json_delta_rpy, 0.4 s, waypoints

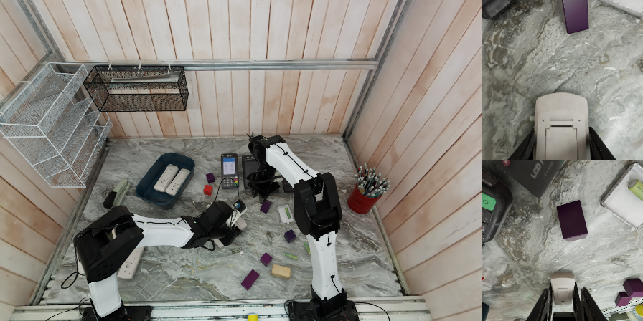R 357 -134 87, -14 15 -98, -75 -66 0, 32. L 281 -44 16, 42 -48 -77, -76 -66 0, 48. Camera -138 -68 891, 64 -1 -77, -2 -100 -1

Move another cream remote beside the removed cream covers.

{"right": {"position": {"x": 0.0, "y": 0.4, "z": -0.2}, "rotation": {"roll": 0.1, "pitch": 0.0, "yaw": -0.1}, "grip": 0.34}, "left": {"position": {"x": -0.2, "y": -1.0, "z": 0.0}, "rotation": {"roll": 0.0, "pitch": 0.4, "yaw": -0.1}, "grip": 0.42}}
